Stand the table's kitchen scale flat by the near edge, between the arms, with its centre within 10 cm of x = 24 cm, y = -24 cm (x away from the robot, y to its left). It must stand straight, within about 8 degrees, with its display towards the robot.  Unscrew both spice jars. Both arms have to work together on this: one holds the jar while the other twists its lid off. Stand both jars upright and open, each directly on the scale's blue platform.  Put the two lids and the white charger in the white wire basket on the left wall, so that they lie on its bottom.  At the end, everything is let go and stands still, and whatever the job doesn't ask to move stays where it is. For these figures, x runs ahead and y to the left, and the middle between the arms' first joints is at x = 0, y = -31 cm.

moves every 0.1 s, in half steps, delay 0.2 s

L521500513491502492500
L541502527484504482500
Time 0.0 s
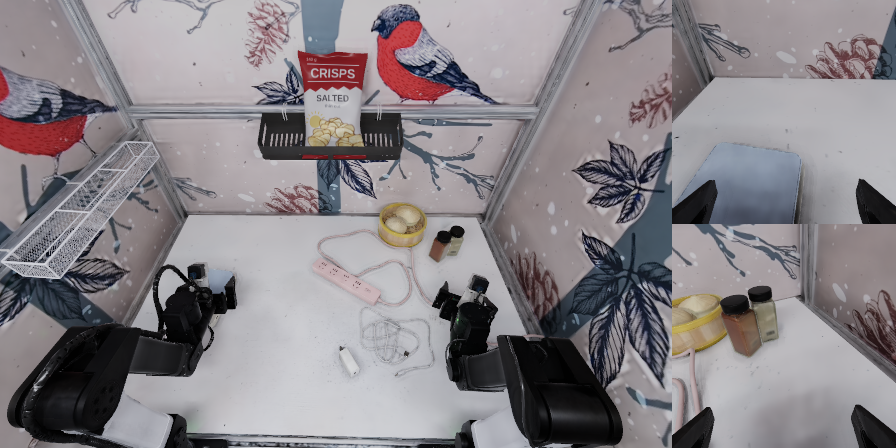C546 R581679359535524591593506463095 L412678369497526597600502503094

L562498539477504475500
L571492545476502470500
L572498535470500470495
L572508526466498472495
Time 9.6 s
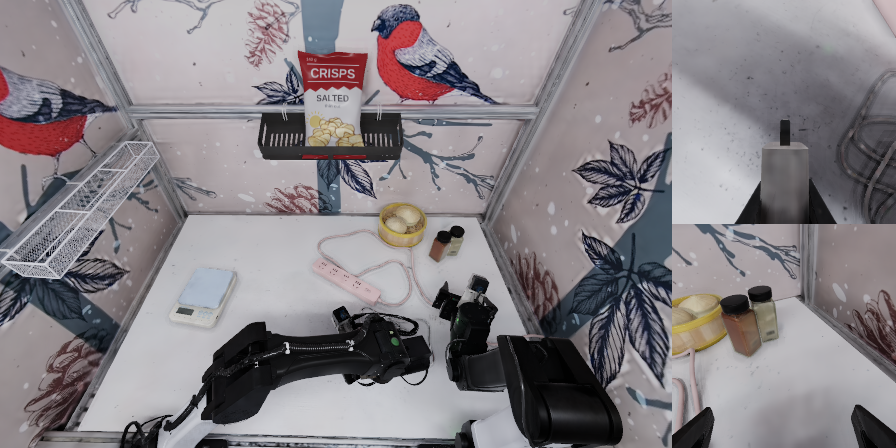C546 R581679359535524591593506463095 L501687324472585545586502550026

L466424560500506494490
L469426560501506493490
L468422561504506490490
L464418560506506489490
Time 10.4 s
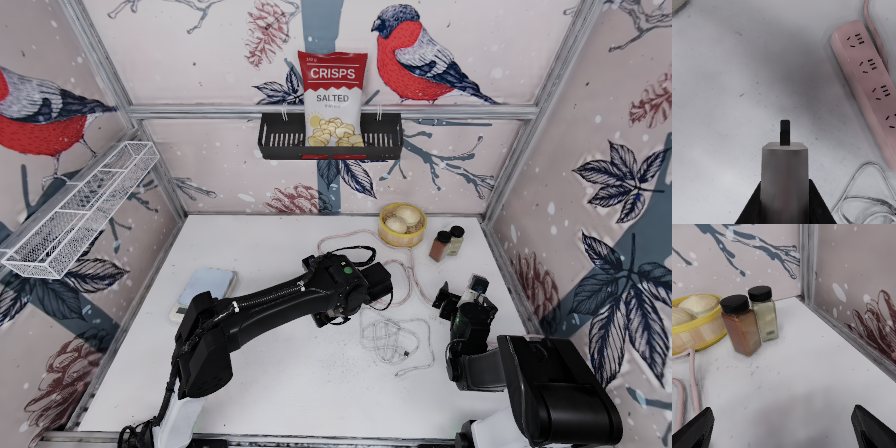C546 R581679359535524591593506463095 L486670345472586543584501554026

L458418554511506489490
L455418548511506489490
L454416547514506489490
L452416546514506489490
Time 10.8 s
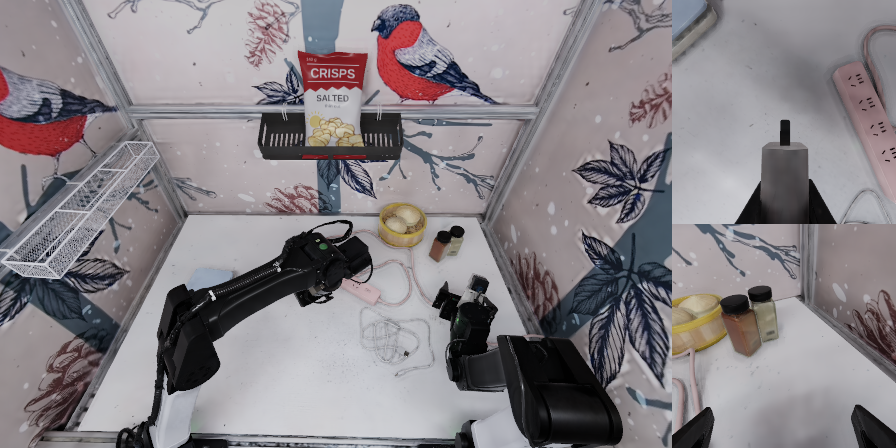C546 R581679359535524591593506463095 L477664353472586543583500555026

L452418546516506490490
L451418544516504490490
L449416543517504491490
L446414540518506490490
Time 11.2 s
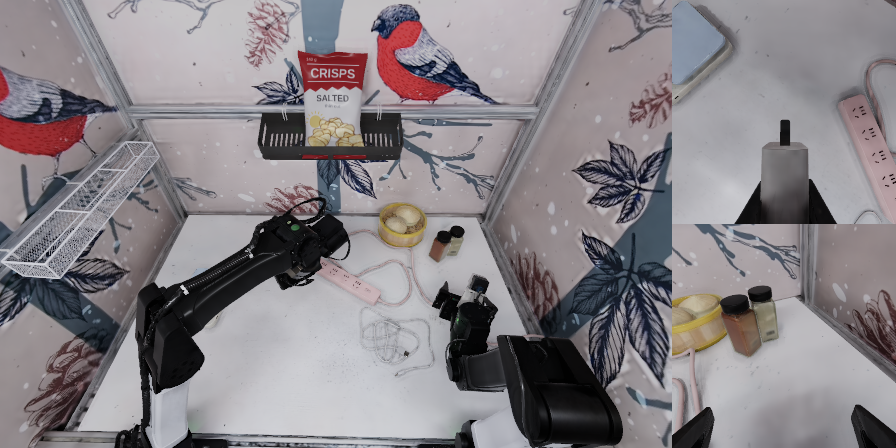C546 R581679359535524591593506463095 L466656360471585544583499556026

L444414537518506493490
L442412533518506493490
L444414531520504494490
L442416527520504494490
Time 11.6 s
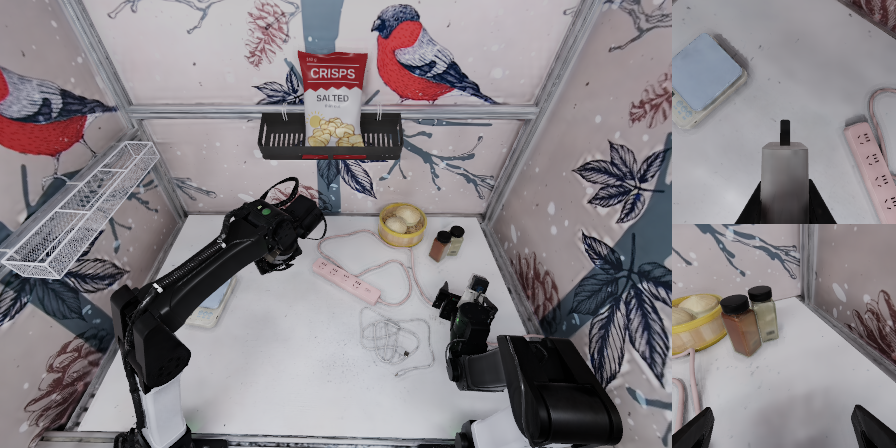C546 R581679359535524591593506463095 L455649365470584546582497557026

L439416524521504496490
L436412522523504497490
L434412519523504497490
L434412516523504500490
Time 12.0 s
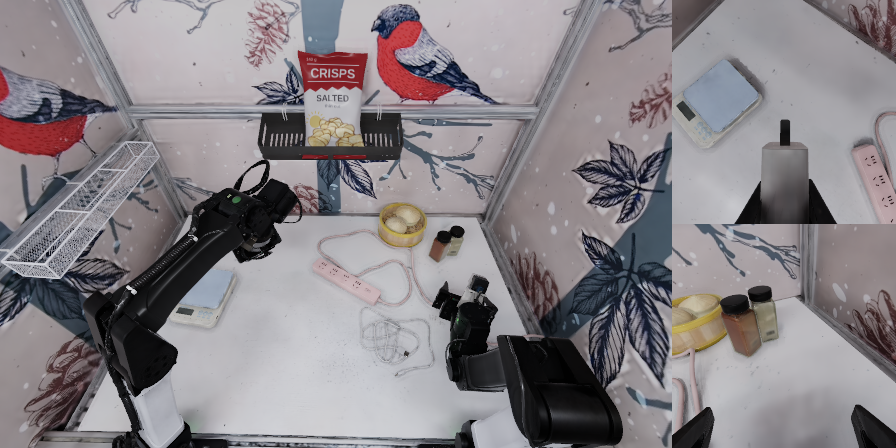C546 R581679359535524591593506463095 L443642368469582548581497559026

L435412514523504500490
L436412513524504501490
L435410509524504501490
L434410505525504503490
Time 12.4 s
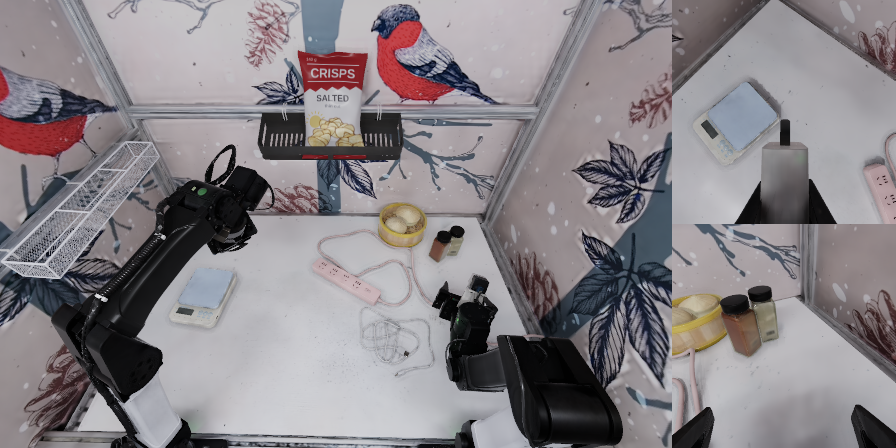C546 R581679359535524591593506463095 L431635369466580549580497560026

L434408502527504504490
L435408498527502504490
L435410498527502504490
L435410495527502507490
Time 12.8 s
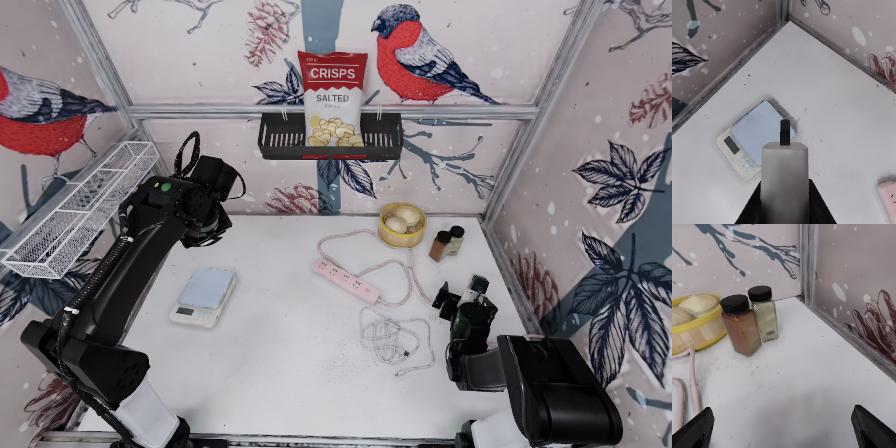C546 R581679359535524591593506463095 L418628368462577551579498562026

L433410493525502508490
L438408489527502510490
L436406485528502511490
L438408481528502511490
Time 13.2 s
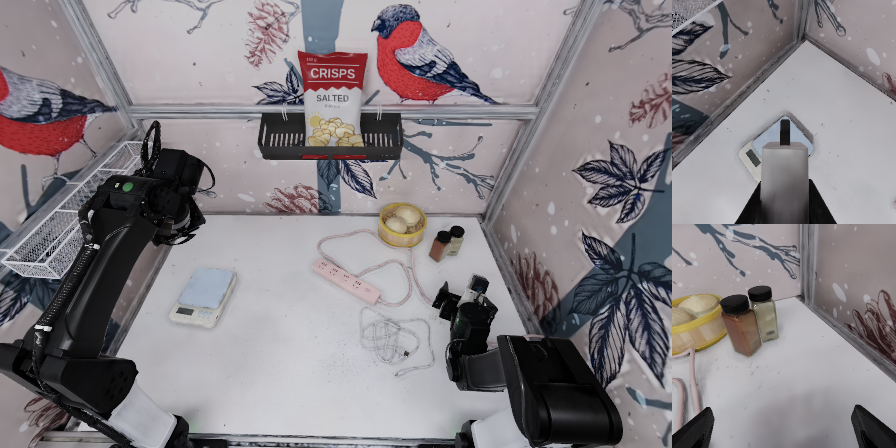C546 R581679359535524591593506463095 L406622365457574552577500564026

L439408479527500513490
L462422490527502510490
L467426493524504510490
L470430493524504510490
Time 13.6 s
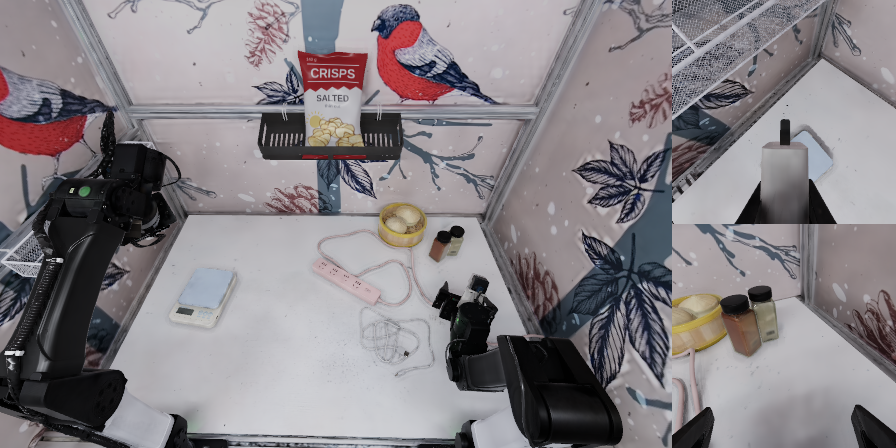C546 R581679359535524591593506463095 L395614360452570553575502566026

L467428490524502510490
L476430493525502508490
L483430497527502507490
L486434500527502507490
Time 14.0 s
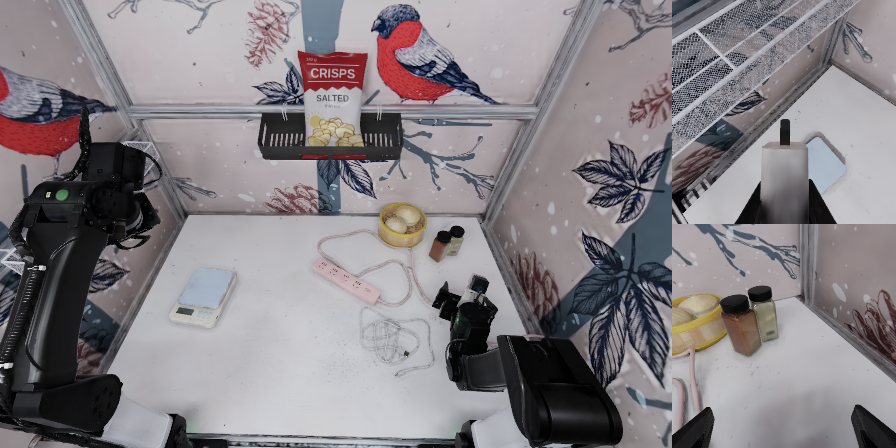C546 R581679359535524591593506463095 L389611357448568552574505567026

L486436500527502507490
L487436499527502507490
L487436499527502507490
L487438501525502506490
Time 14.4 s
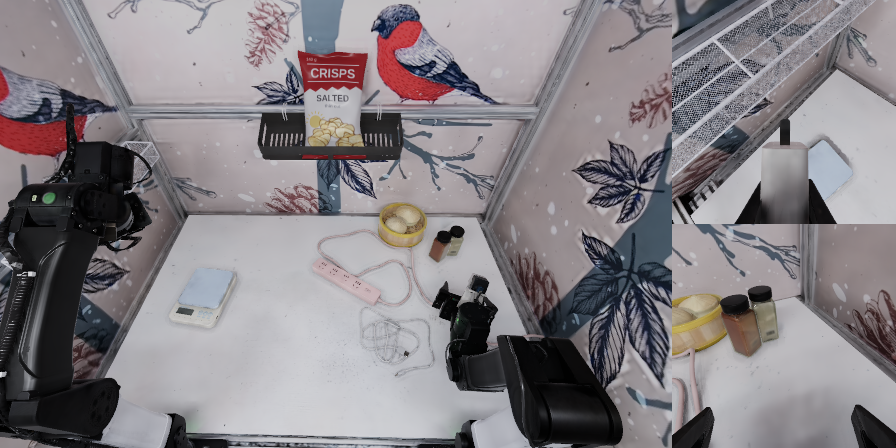C546 R581679359535524591593506463095 L386609355447567552574506567026

L489440503525502506490
L493444507525502506490
L497444508524504504490
L500444508525504503490
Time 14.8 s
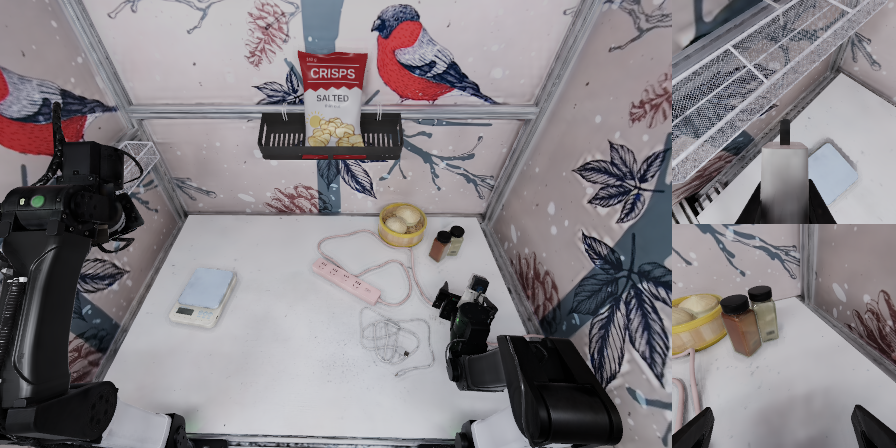C546 R581679359535524591593506463095 L384608353445566552573507568026

L501446510525502503490
L503448511525504503490
L503448511525504503490
L501452510523502503490
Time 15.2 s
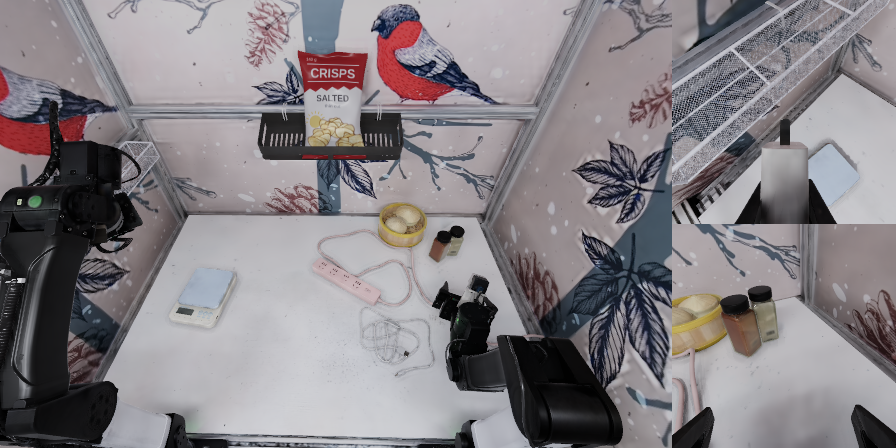C546 R581679359535524591593506463095 L384607353445565552573507568026

L503462508518502501490
L503478508511502500490
L503496508
L503504508
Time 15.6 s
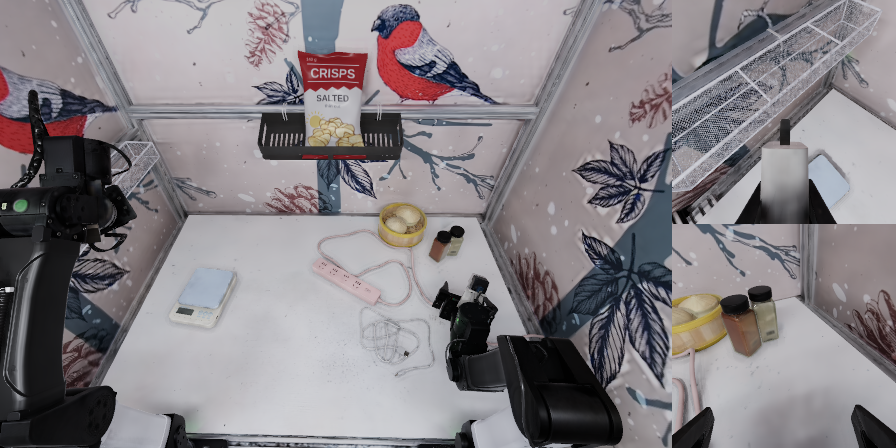C546 R581679359535524591593506463095 L384601353445559559574502568026

L503506506
L501508504
L501508504
L501508504
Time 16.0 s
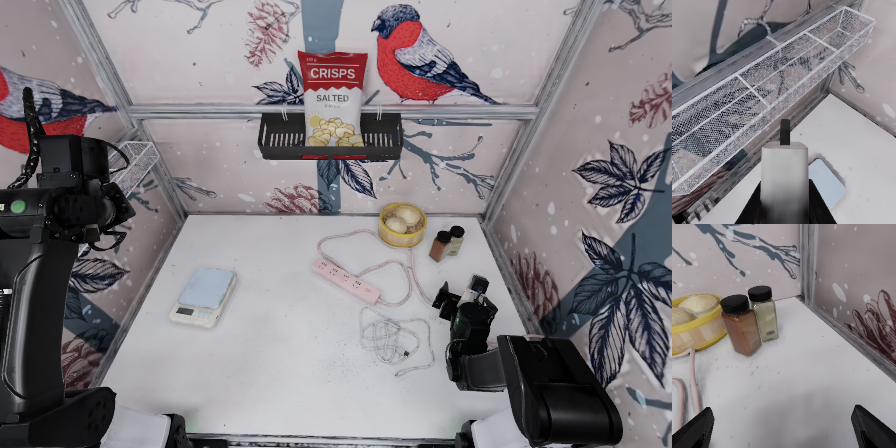C546 R581679359535524591593506463095 L384600354445558560574501568026

L501508504
L501508504
L501506504
L500506503
L500506503
hold
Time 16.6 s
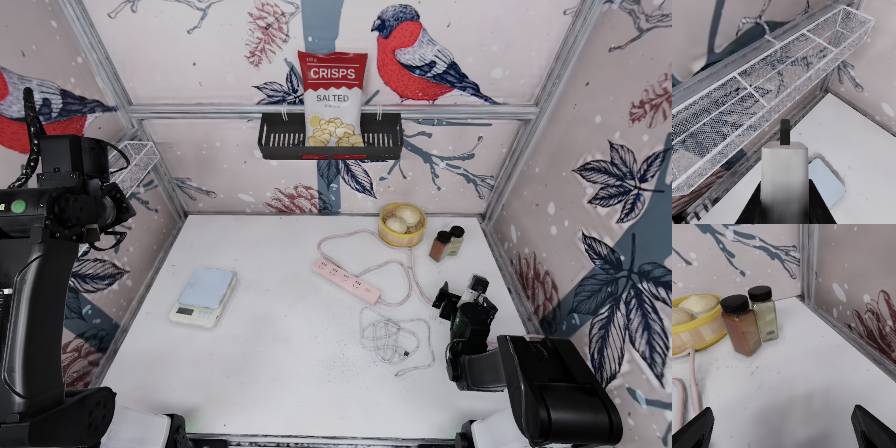C546 R581679359535524591593506463095 L384600354445558560574500567026

hold
hold
L492504523503504494490
L485508547504510487490
L472508571508516483490
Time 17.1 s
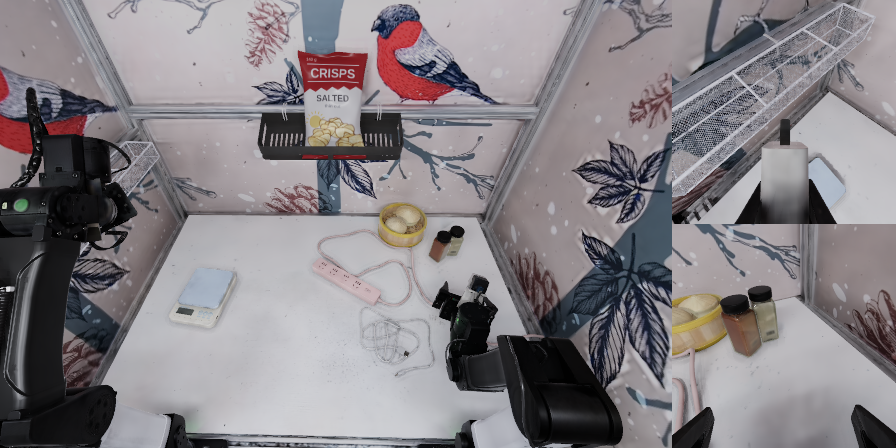C546 R581679359535524591593506463095 L384601355446559560574500567026

L469500585514522480490
L468490586520526480490
L466478585524530481490
L462472581527532484490
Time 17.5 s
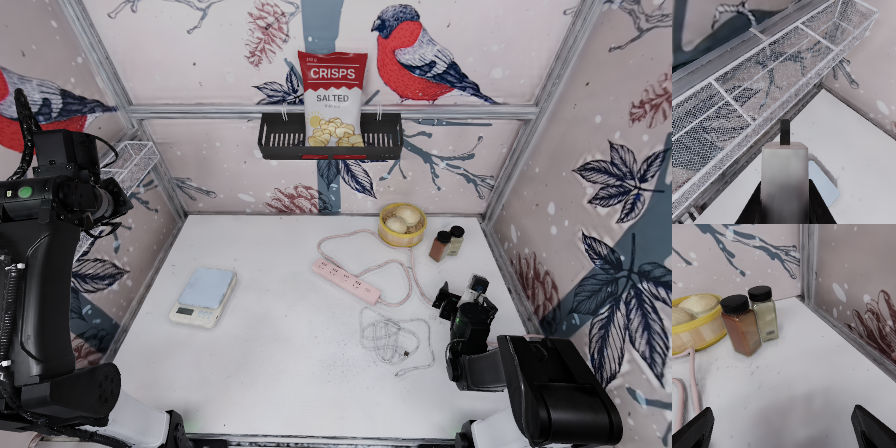C546 R581679359535524591593506463095 L378605364454564562577494564026

L459470578528532489490
L454470572530534490490
L449466568531534491490
L442466561531536494490
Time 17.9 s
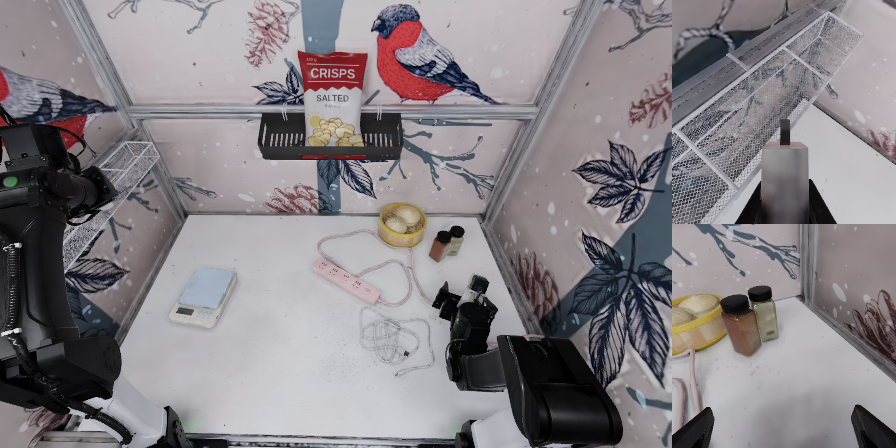C546 R581679359535524591593506463095 L369605375466562571581482555026

L442468555531536497490
L455496543517530497490
L472518534506524494490
L493530524496520493490
